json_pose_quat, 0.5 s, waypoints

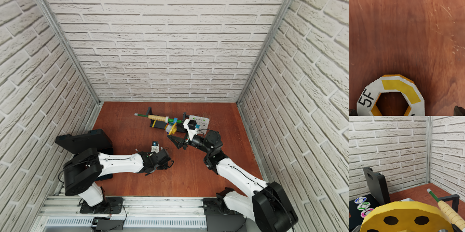R 267 -54 302, 44 90 9, 90 -43 -5, 76. L 224 47 39, 49 -4 -87, -3 -100 3, 89. Camera -112 -58 881, 63 0 -78, 1 -100 0
{"right": {"position": [0.267, -0.054, 0.302], "rotation": [0.409, -0.580, -0.342, -0.616], "gripper": 0.076}, "left": {"position": [0.224, 0.047, 0.039], "rotation": [0.017, 0.968, -0.011, 0.251], "gripper": 0.089}}

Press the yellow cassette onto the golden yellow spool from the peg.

{"right": {"rotation": [0.409, -0.579, -0.342, -0.616], "gripper": 0.069}, "left": {"position": [0.228, 0.058, 0.021], "rotation": [0.003, 0.969, -0.005, 0.246], "gripper": 0.090}}
